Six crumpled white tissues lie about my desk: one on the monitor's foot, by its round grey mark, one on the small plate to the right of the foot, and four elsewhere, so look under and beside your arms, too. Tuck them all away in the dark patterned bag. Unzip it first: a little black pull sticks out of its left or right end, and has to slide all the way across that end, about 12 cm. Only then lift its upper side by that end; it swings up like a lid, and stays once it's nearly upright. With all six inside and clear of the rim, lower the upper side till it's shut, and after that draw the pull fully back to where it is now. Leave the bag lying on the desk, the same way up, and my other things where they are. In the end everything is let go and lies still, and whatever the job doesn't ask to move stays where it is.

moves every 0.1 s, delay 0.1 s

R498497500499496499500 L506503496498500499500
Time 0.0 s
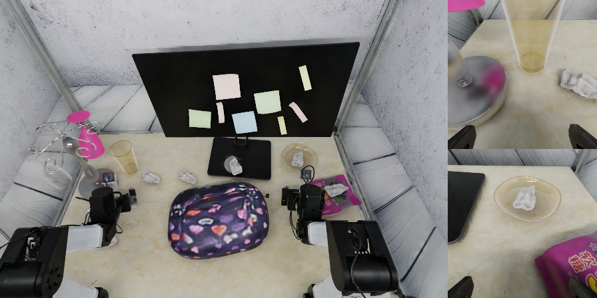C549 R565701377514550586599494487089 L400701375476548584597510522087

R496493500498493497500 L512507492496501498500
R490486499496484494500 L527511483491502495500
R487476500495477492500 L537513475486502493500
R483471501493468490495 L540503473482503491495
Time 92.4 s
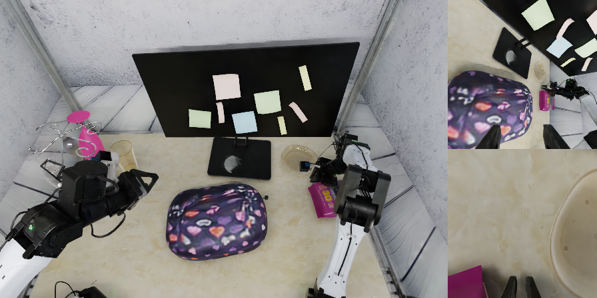C549 R582712389462589524509478597008 L451635342544556570569429514039

R491486492504490500500
R493486495503493500500
R495486497503495500500
R495485498503496500500
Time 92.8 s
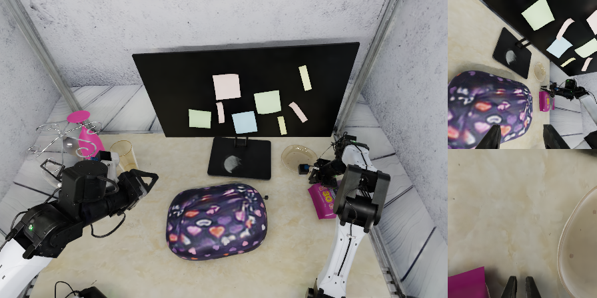C549 R581712388461589522503477597008 L451635342544556570569429514039

R496486498503497500500
R496486498503497500500
R497487499503498500500
R497491500
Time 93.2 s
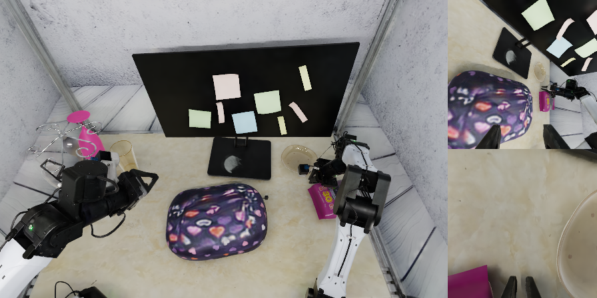C549 R580710387461589523501476597008 L451635342544556570569429514039

R497497500
R498501500
R499502500
hold
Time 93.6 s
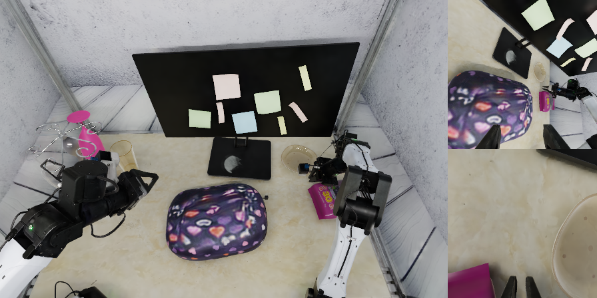C549 R580708387461589523500474597008 L451635342544556570569429514039

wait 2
R499498504
R497494507
R497481508
R498469508
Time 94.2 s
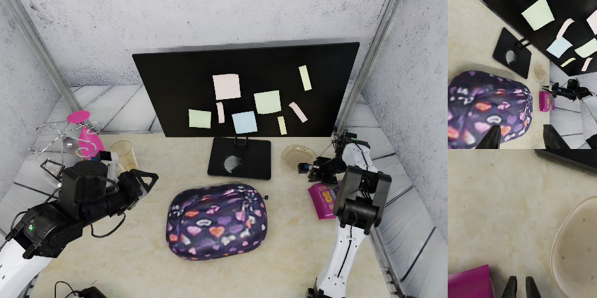C549 R579707388460589524499474597008 L451635342544556570569429514039

R501466500499503501500
R503469490497506502500
R508469472495514503500
R514463462496521502500
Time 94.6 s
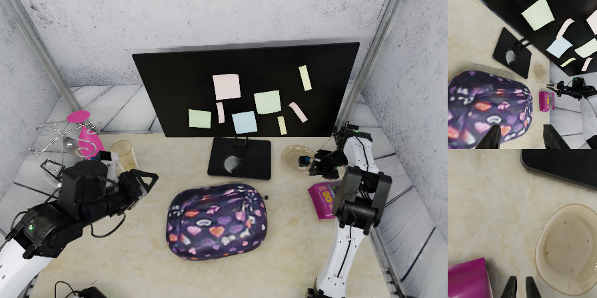C549 R578700389460588524499473596008 L451635342544556570569429514039

R524465454494531501540
R532472454492539499540
R535488457490544497530
R537501459489547496509
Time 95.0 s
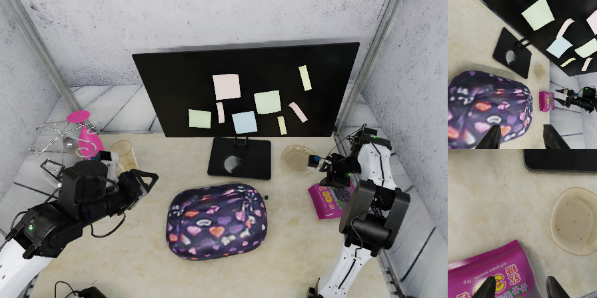C549 R582687373465589530526479594048 L451635342544556570569429514039

R538507460492549494505
R540506460495550493500
R541504458500551492500
R543502459503551491500
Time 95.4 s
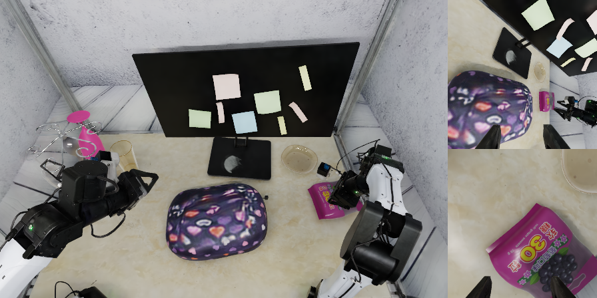C549 R588689358481593531564488576054 L451635342544556570569429514039

R543508465505549491500
R543513472506547491500
R540525489507542493500
R537533503508537493500
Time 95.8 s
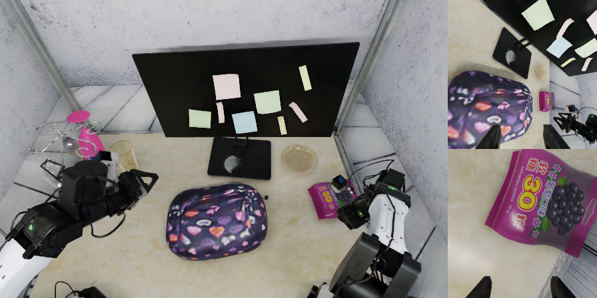C549 R595693345501593536590483541054 L451635342544556570569429514039

R531536513507526494500
R527537516507518493500
R524529516505511494500
R521522514505508494500
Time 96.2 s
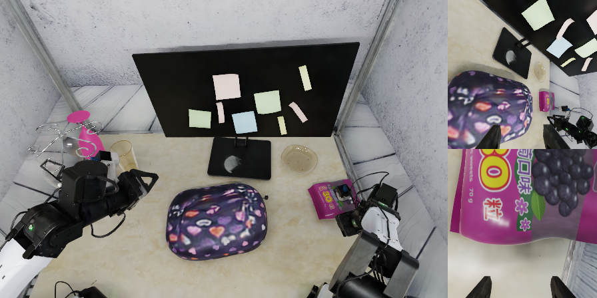C549 R599705344510592537596482521054 L451635342544556570569429514039

R520509513505506494500
R517503510504505494500
R515502507502505495500
R513502505501505496500
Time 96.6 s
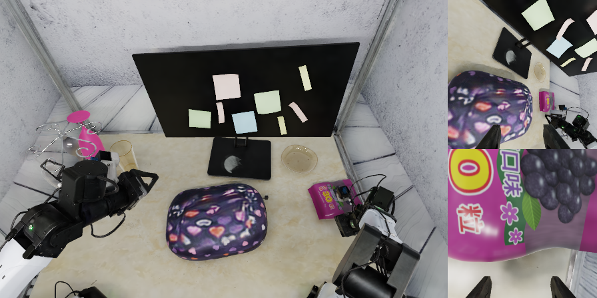C549 R601710347513591540596479517054 L451635342544556570569429514039

R512503503500505497500
R511504503500504497500
R509503502500503497500
R507500502501502498500
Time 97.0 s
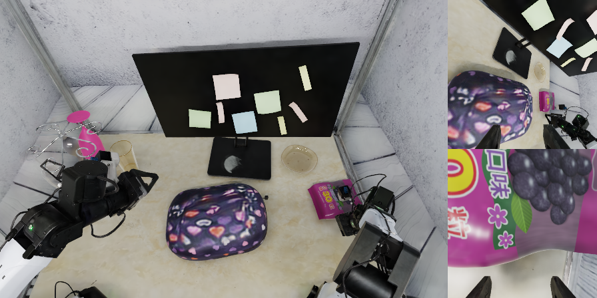C549 R603710347515591539596478515054 L451635342544556570569429514039

R504499501
hold
hold
hold
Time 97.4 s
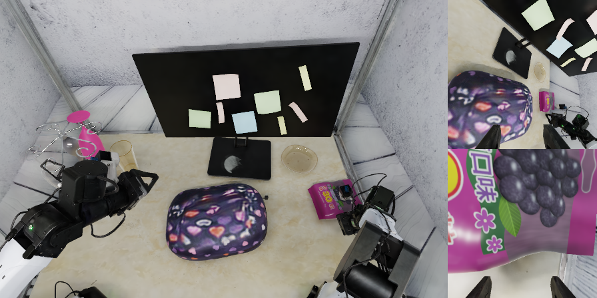C549 R604710348517590540596476514054 L451635342544556570569429514039

hold
R498501503
R496501506
R495501509499499500500
R495499512500497500500
R496496514501496499500
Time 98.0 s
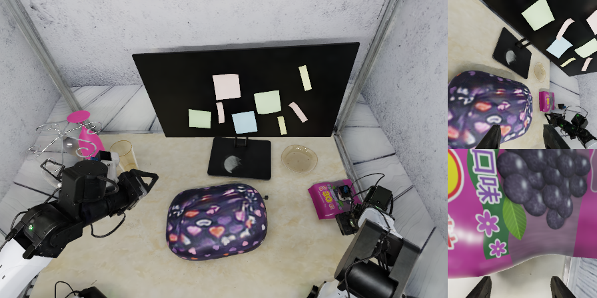C549 R603712348516591539596477514054 L451635342544556570569429514039

R498493516502495499500
R498491518502494498500
R497492519502493498500
R497493515502494499500
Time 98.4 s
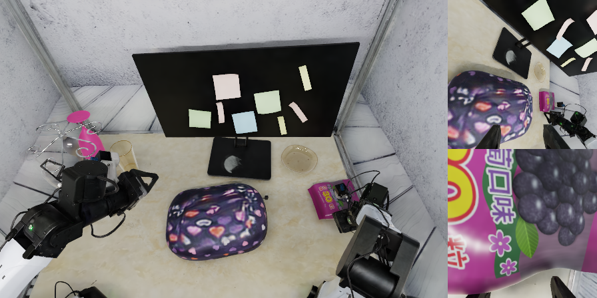C549 R602712351515591539596477517054 L451635342544556570569429514039

R499494511502496499500
R500493508502496499500
R500493508502496499500
R500493508502496499500
R500493508502497499500
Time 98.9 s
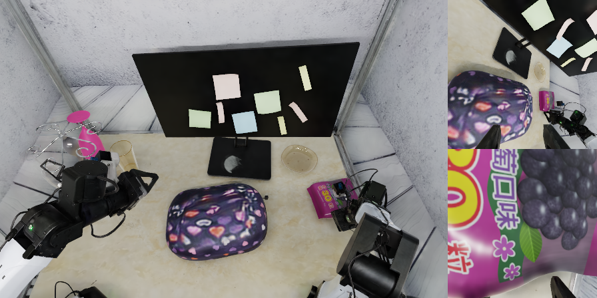C549 R601712352514591539596477519054 L451635342544556570569429514039

R499494507502497499500
R498496504
R498498502
R499499501
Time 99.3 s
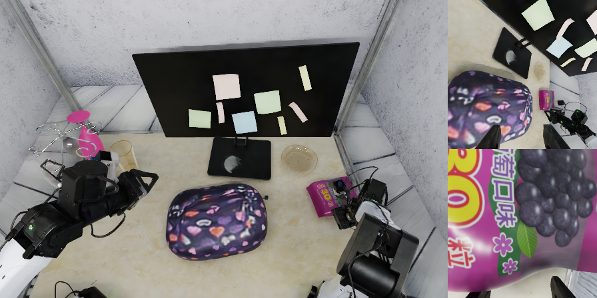C549 R601711354514590540595476521054 L451635342544556570569429514039

hold
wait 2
R501498493
R503496485
R501485480500500500521
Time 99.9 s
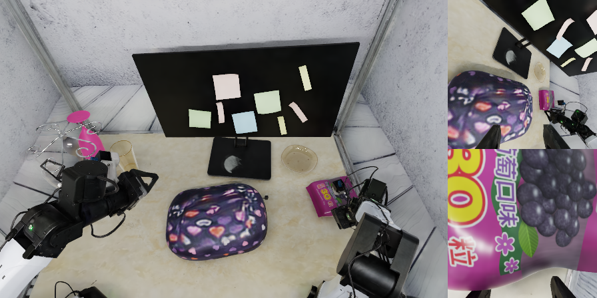C549 R601711354513590541595476522054 L451635342544556570569429514039

R498473476500501500521
R492464478499501500512
R489459480
R490462484
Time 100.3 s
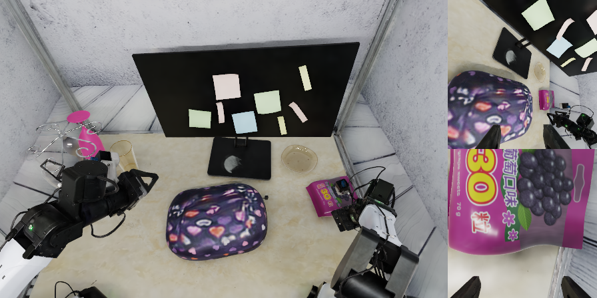C549 R601702350514589543594475522075 L451635342544556570569429514039

R491467485498501502500
R492483486497501502500
R493494488496501502500
R495500491497501502500
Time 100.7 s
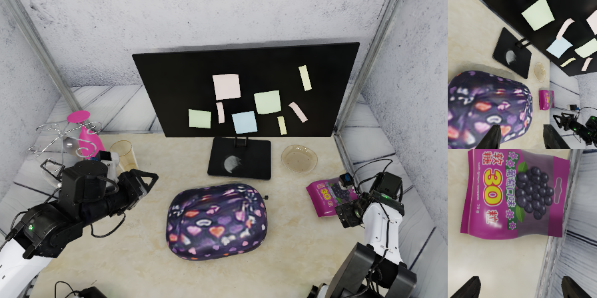C549 R599692348514589543594475522075 L451635342544556570569429514039

R497499494
R499498496
R500497497
R501497498
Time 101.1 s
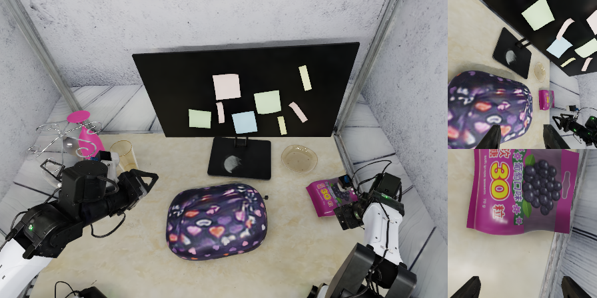C549 R598693346513591541595477522075 L451635342544556570569429514039

R501497499
R501497499
R501498499
hold
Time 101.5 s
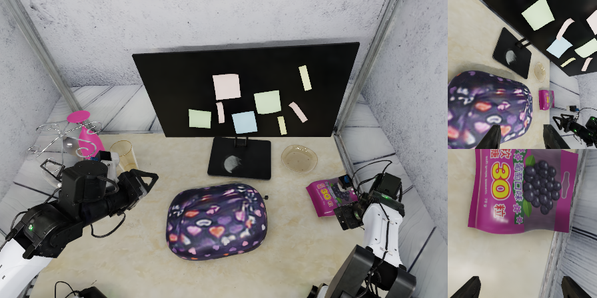C549 R598692346513590541595477522075 L451635342544556570569429514039

hold
hold
hold
hold
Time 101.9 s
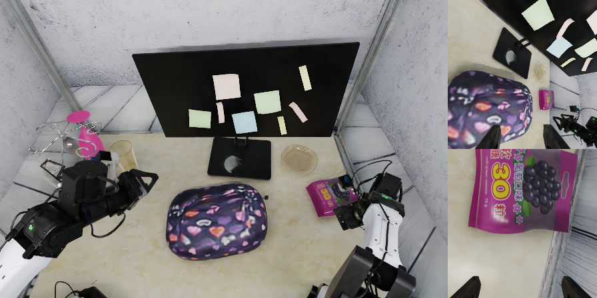C549 R598692346513590541595476522075 L451635342544556570569429514039

hold
hold
hold
hold
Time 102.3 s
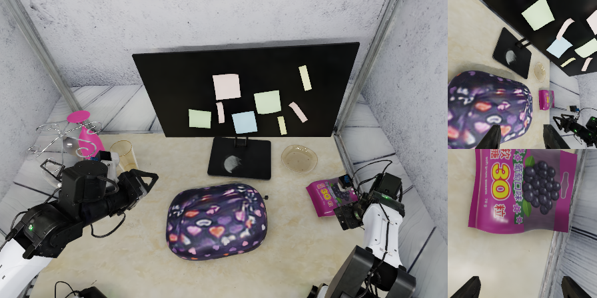C549 R598692346513590541595476522075 L451635342544556570569429514039

hold
hold
hold
hold
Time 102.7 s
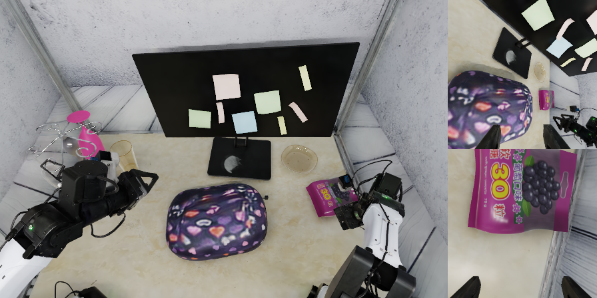C549 R598692346513590541595476522075 L451635342544556570569429514039

done
